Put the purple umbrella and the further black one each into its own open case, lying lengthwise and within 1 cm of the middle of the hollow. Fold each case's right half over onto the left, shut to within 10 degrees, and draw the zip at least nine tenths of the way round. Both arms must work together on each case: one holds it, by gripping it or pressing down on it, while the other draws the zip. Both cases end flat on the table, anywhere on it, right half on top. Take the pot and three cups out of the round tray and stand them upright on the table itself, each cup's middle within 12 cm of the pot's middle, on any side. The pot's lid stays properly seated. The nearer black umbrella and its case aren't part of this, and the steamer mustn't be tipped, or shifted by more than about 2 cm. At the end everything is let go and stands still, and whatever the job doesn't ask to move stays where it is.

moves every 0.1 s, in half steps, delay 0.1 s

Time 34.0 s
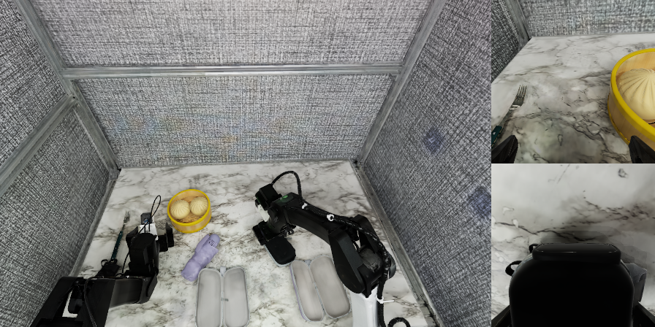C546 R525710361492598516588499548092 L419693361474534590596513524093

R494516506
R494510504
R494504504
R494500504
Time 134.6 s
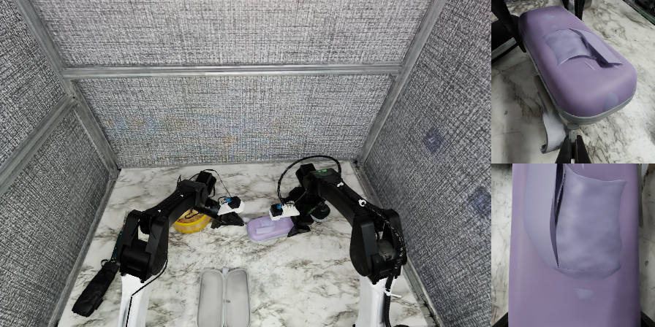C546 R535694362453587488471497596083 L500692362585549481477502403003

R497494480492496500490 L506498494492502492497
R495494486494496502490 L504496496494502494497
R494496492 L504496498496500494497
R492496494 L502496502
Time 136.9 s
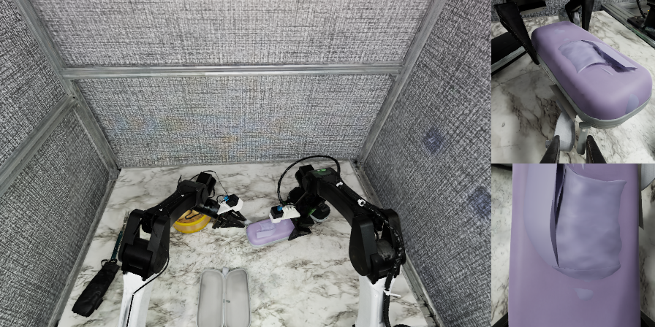C546 R535693358452586481467502594083 L501690362589540478476500403021

R504502506 L460496504501500512500
R504502506 L446482505502486508500
R504500504 L435472509502472506500
R514500491502516496490 L424466506502460504500
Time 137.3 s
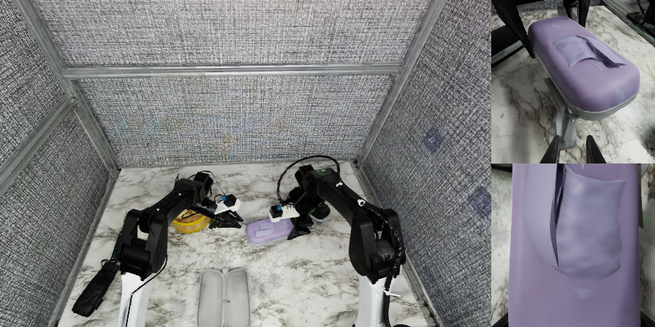C546 R535693359452586483469502595083 L497690361588543479479497402021

R527502477502532496490 L423454516506454504500
R535496472502542496490 L423450528510452502500
R535480484508548498490 L420454532508454502500
R528474507514540501490 L434468531506462504500
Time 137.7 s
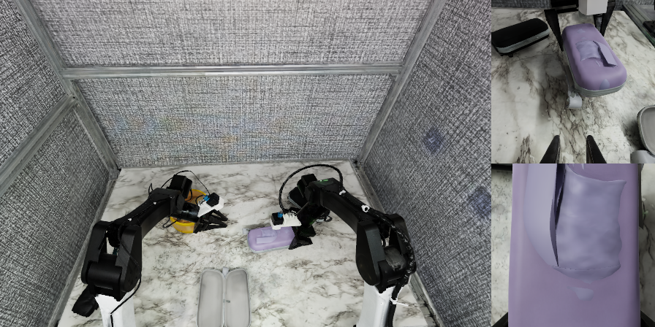C546 R537697351452586484481507598083 L484683359590543498500496400021

R532482508512546499490 L461484528506476504500
R534490502510550498490 L483498521504486504500
R540494492508556498490 L493506514502492504500
R542488494510558496490 L494508510502494504500
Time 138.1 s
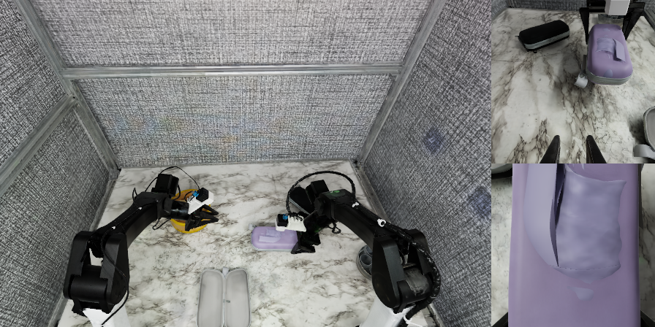C546 R541696347450587495502507600083 L478679361590543509512497401021

R542490502514560497490 L494504510504496504500
R542496504514560497490 L494504510504496504500
R538514510514554497490 L494502508
R535530516514546497490 L496502506
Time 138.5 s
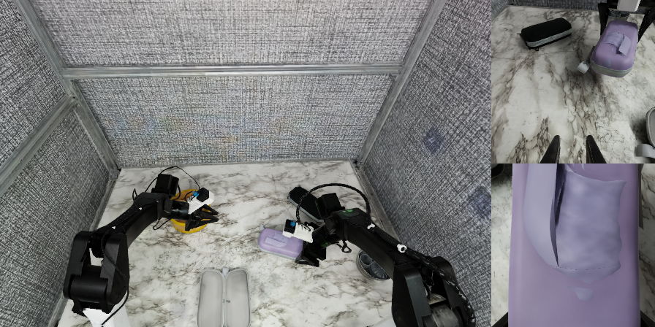C546 R546697340452588507529508595083 L478680362589544510513498401021

R525538529516532497490 L496500502
R518534539516522499490
R512522547520512499490
R510518549520508499490
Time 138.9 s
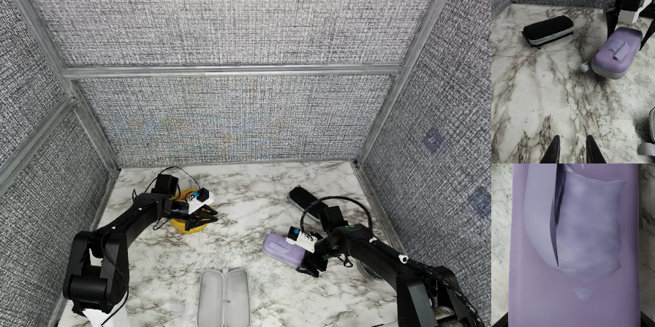C546 R548705337455588512542509590083 L477680363588545512514498401021

R510520543518506499490
R512516537514506497490
R512512535514504497490
R510510535514504497490
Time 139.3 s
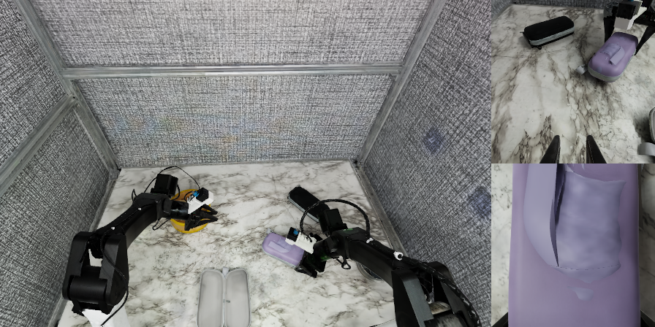C546 R548708338454588514543508590083 L477680363588545512514499401021

R510514533514504497490
R513518531512504497490
R511514531512504497490
R510506533514504497490
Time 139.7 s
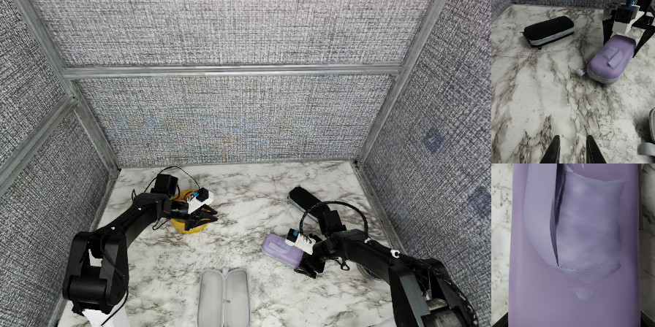C546 R548711338454588515543507590083 L477680363588545512514499401021

R510500533514504497490
R513500529512504497490
R513500529512504497490
R511500529512504497490
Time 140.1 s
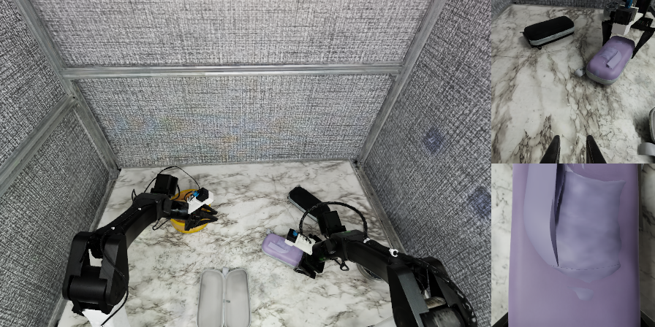C546 R548711339454588516543506590083 L477680363588545512514499401021

R511500525510502496490
R507500516506502498490
R504500510
R502498506
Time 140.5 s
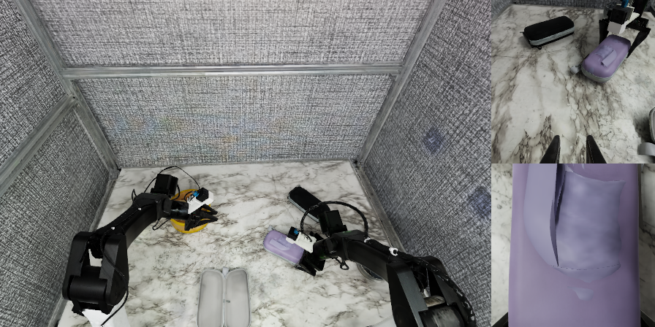C546 R549712342456587520545503589083 L477680363588545512514499401021

hold
hold
hold
hold
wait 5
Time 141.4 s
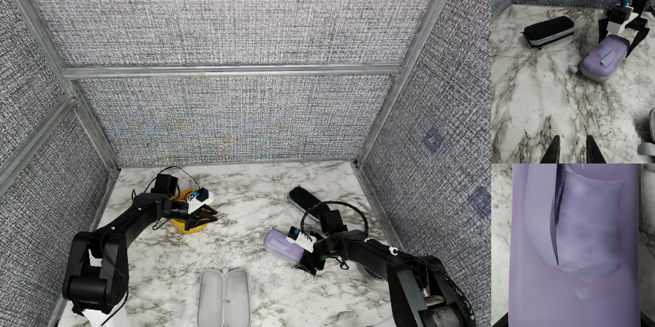C546 R550712342456587520545502589083 L477680363588545512514499401021

hold
R498498500500500500514
R498498500500500500511
R498498500500500500510
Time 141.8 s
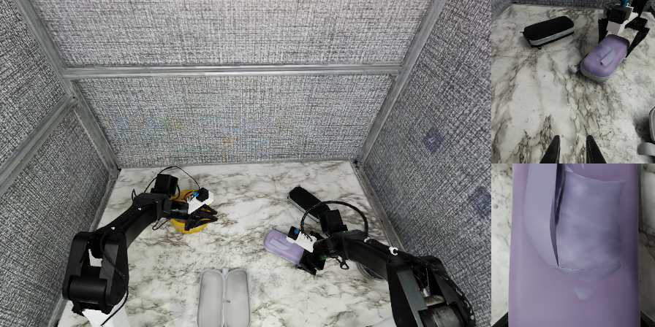C546 R550711343456587521545502589087 L477680363588545512514499401021

R500504494
R501508488
R501508488
R501484488
R503460488
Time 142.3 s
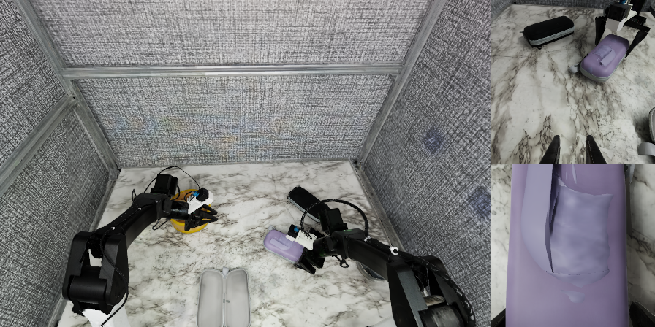C546 R549710344455587522545501589092 L477680363588545512514498401021

R502426492
R502398498
R508406492498502498500
R515428481492504496500
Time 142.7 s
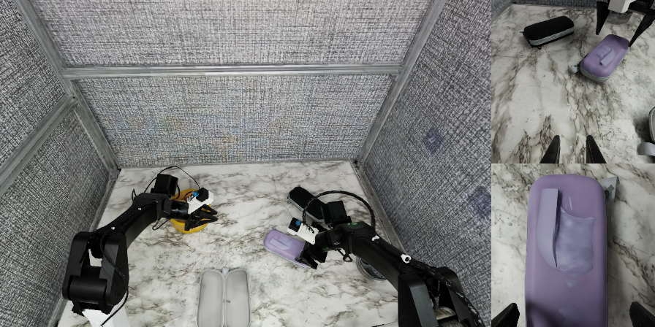C546 R549699345455586524545499589092 L477680363588545512514498401021

R534464468482512493500
R554482465478520491500
R576494466477532487500
R590498464477538483500
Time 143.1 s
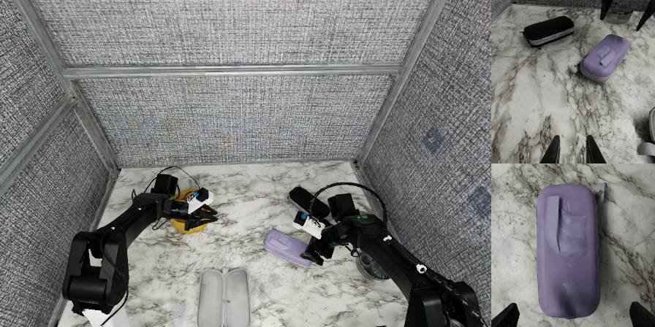C546 R553691343457587522549503587092 L477680363588545512514498401021

R573500472483532485500
R575500472483532483500
R581502472481534483500
R573502476483530485500
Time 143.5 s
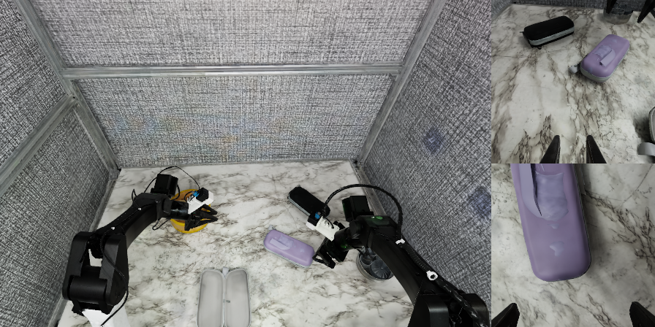C546 R564692340465591521563507577092 L477680363588545512514498401021

R577500474481534483500
R581498472481534483500
R571498473483530483500
R577500472481532483500
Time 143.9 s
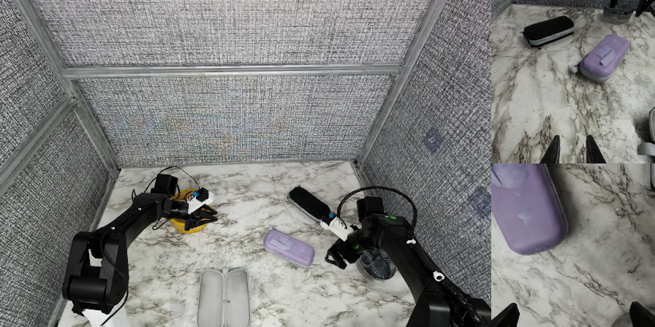C546 R576692338473594519576508565092 L477680363588545512514498401021

R582502468479534483500
R569502471481530485500
R578506470479532485500
R580508466475534483500
